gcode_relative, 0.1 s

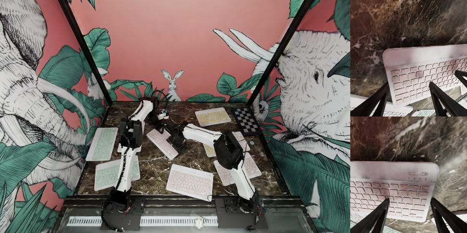R 311 46 33, 10 11 -99, -71 -69 -15, 80. L 439 166 46, -14 -20 -97, -69 -68 24, 78. Camera -132 60 869, 64 -1 -77, 0 -100 1

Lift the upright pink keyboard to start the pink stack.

T1 G91 G1 X6.7 Y-4.7 Z-0.2 A-0.1 B0.2 C2.9 S80.0
T2 G91 G1 X9.5 Y-2.1 Z3.1 A-0.2 B-1.9 C2.3 S77.7
